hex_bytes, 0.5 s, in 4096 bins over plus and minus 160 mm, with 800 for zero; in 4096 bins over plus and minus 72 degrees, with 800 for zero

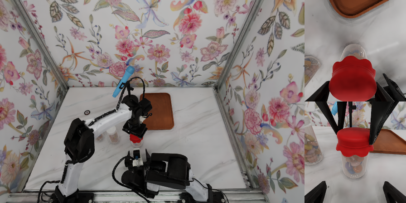R -74 845 355, -11 16 98, 99 -1 12, 87. L -86 789 429, 0 100 -1, 91 0 -41, 69. Camera 894, 0 76 64, 100 0 0

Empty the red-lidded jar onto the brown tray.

7D87B99F57B28957F814A8037F97E780280A8006A2
